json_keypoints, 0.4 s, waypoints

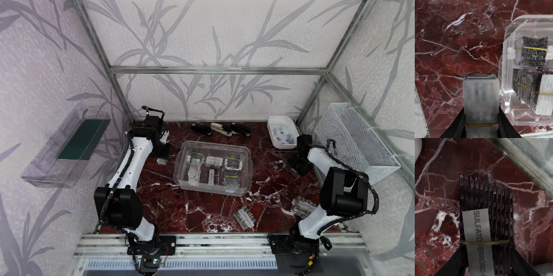R 332 -404 63, 17 -23 -96, -79 -61 0, 48. L 343 274 187, 30 -4 -95, -14 -99 0, 36. Camera -120 76 883, 63 -1 -77, -1 -100 1
{"right": {"points": [311.6, -376.8, 177.7, 359.1, -383.2, 62.5, 305.0, -424.7, 62.7]}, "left": {"points": [307.4, 279.1, 301.5, 339.1, 246.2, 187.0, 347.0, 302.1, 187.0]}}

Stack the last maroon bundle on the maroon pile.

{"right": {"points": [285.5, -235.1, 258.9, 317.0, -246.7, 143.1, 301.9, -265.8, 143.4]}, "left": {"points": [307.4, 279.1, 301.4, 340.1, 252.9, 186.9, 346.1, 295.4, 186.9]}}
